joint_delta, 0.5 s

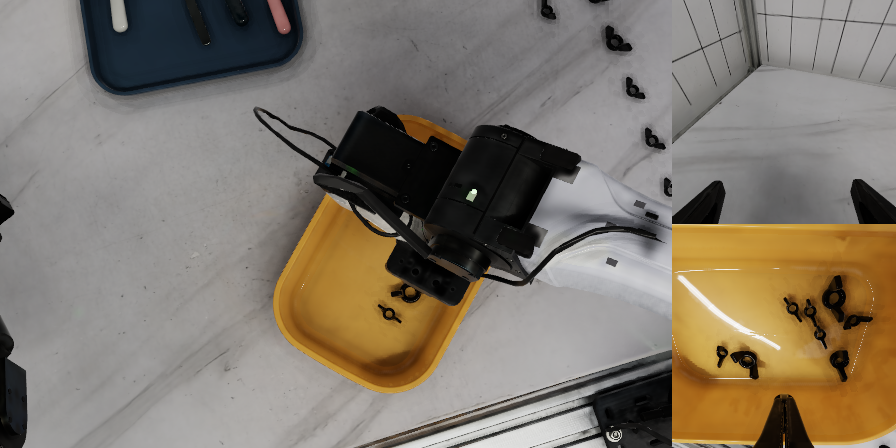R joints 43 96 70 -63 0 0, 214 -95 84, 2 2 -100, 70 -71 0, 4. L joints -3 91 24 48 -22 -9, 395 349 99, 89 33 -32, 35 -94 3, 91. Camera 156 8 772, 14 -3 -99, -29 -96 -1

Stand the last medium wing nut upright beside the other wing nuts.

R500487528443500500496 L500500500500500500501
